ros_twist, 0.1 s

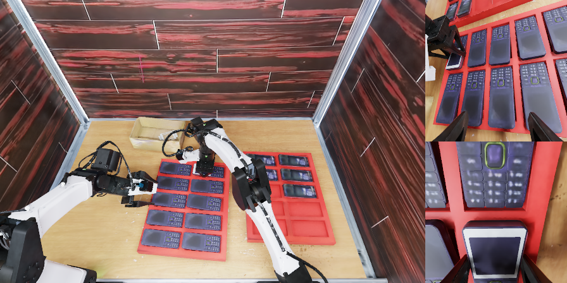R 430 -39 43, 0 10 -100, 100 -9 -1, 53. L 282 136 125, 14 -73 -67, -95 10 -31, 65. Camera -109 -79 879, 63 1 -77, 0 -100 -1

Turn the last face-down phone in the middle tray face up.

right_twist: {linear: {x: 0.000, y: 0.000, z: 0.000}, angular: {x: 0.00, y: 0.00, z: 0.00}}
right_gripper: {position: 0.018}
left_twist: {linear: {x: -0.001, y: -0.004, z: 0.003}, angular: {x: 0.00, y: 0.00, z: 0.00}}
left_gripper: {position: 0.064}
